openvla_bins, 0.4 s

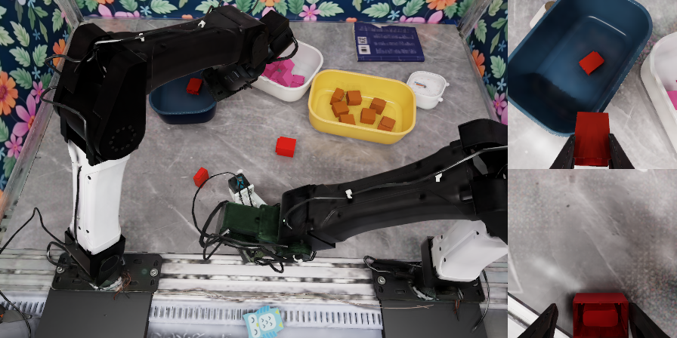R 3 125 688, -23 14 96, 85 -45 27, 67. L -78 -186 755, -38 -2 93, 79 -52 31, 31. Camera 693, 0 -48 -88

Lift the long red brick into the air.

128 128 128 127 130 128 173 110 161 110 88 153 97 50
